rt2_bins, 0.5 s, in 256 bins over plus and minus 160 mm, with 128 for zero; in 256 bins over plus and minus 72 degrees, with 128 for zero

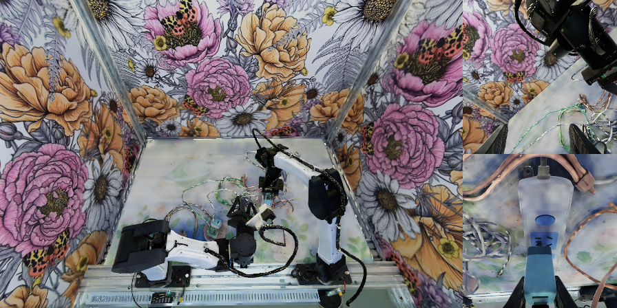R 293 -121 87, -27 4 -96, -17 -99 1, 26. L 192 -1 238, 100 -7 -1, -5 -70 -72, 62. Camera -127 57 887, 64 -2 -76, -1 -100 1

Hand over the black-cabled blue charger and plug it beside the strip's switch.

0 128 129 128 128 128 128 255 128 128 128 128 128 128 83
